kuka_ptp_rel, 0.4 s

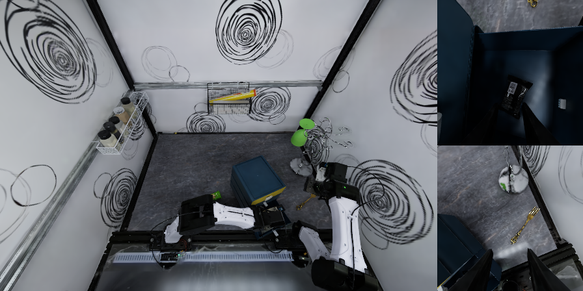R joints -23 48 54 -65 0 0, 189 -381 202, 46 -19 -87, -38 -92 0, 55. L joints -85 118 80 -28 -19 -15, 96 -160 54, 36 -37 -86, -88 -44 -18, 40. Camera -129 73 893, 65 -1 -76, -1 -100 0

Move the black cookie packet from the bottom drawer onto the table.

R: GRIP(55.2)
L: PTP_REL {A1 0.13, A2 1.07, A3 -1.08, A4 2.11, A5 -0.09, A6 0.24}
L: GRIP(26.1)
